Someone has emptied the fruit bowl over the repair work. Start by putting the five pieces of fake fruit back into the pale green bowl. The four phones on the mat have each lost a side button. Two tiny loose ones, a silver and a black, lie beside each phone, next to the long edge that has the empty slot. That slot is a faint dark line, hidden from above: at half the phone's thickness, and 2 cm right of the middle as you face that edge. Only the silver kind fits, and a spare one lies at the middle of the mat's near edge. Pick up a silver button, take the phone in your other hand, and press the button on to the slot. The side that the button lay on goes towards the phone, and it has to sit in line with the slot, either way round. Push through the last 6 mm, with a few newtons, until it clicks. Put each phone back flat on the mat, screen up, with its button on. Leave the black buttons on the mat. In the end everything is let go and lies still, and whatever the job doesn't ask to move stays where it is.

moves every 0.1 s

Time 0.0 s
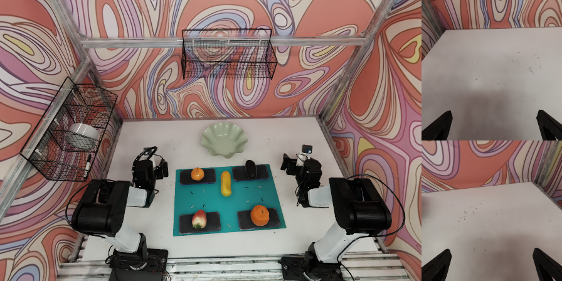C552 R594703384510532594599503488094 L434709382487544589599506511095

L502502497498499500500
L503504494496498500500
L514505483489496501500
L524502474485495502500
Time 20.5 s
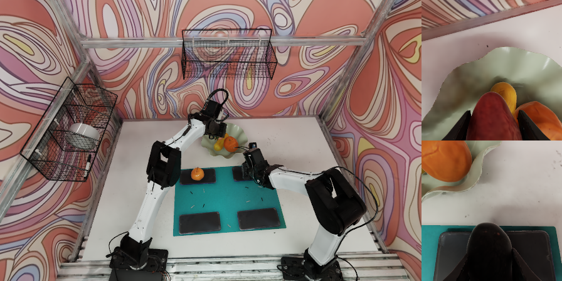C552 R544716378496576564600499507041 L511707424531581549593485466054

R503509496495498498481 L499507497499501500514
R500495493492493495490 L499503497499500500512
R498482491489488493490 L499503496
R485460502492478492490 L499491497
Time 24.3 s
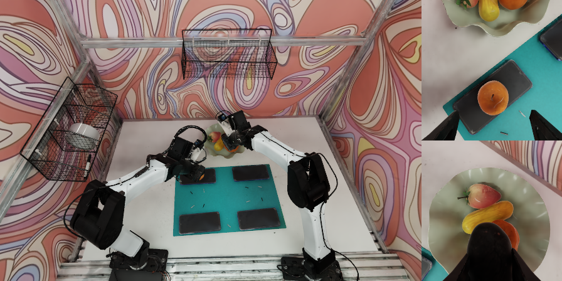C552 R518698406475577558581485556041 L483701369531583546583500444079

R465528527500494498490 L504504506502500499500
R479531512499496498490 L508516512503500498500
R487529506500497498490 L511528516504500498500
R492519500500498499490 L509541513501500499500
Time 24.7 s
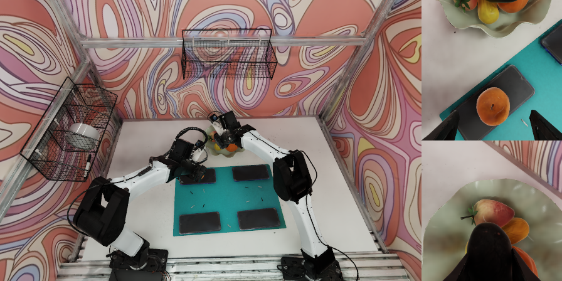C552 R511705412473578557579484559041 L484704371532581549583500444079

R496520498 L507546509499499501500
R498519495498499498516 L504535506499499501500
R498518494497499498516 L503526505499499501500
R499517493496499497513 L501515505
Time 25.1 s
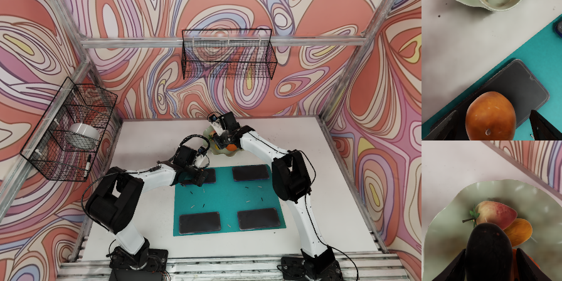C552 R510707413473577558579484559056 L486716371532583546582500443079

R500515492496499497500 L500510504
R503499488495498496500 L499509502499499501460
R505484484494497495500 L498509501498499501460
R520474473493489489500 L497509499497499502471
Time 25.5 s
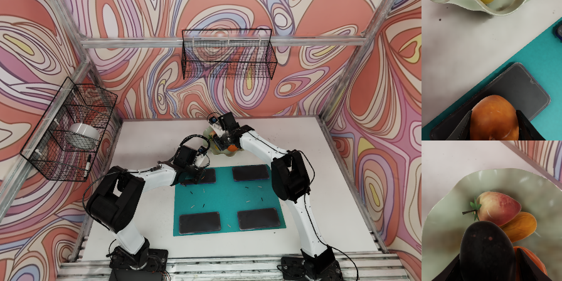C552 R512708410475581553577484561056 L486716372532582547582500443047

R534467463492482485500 L497509498496499502485
R552472449490475479514 L498498499496498502485
R566474442489471476514 L499488500494498503485
R569489436485466474520 L511472516496497502490
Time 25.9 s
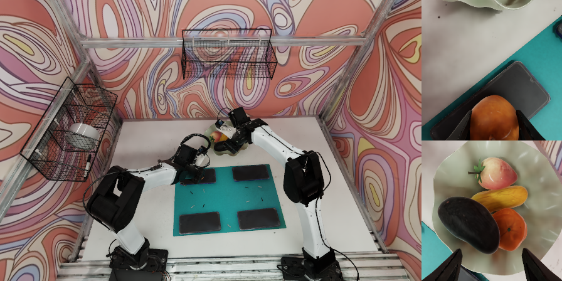C552 R527700399481589541559477577072 L487714372531583546582500443047

R564504432481461473513 L523458532500497500490
R548518435479459475516 L529458538502497498490
R537525438477459477510 L525468534501497499490
R522529448479463482505 L517482524499497501490
